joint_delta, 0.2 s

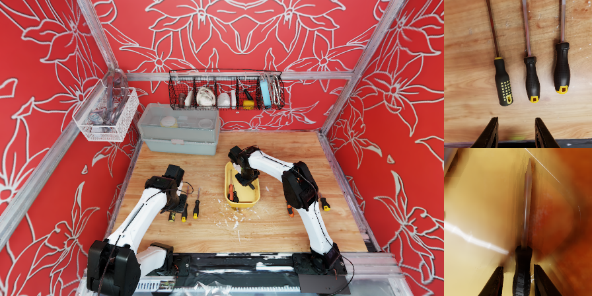R joints 39 132 107 -64 8 4, 368 -56 21, 10 -12 -99, 55 -82 15, 30. L joints -12 66 50 -65 -4 -5, 198 274 106, 15 5 -99, -14 -99 -7, 38. Camera -142 77 892, 65 0 -76, -1 -100 0

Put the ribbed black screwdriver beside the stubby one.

R498500500500501504501 L486499515495484480499
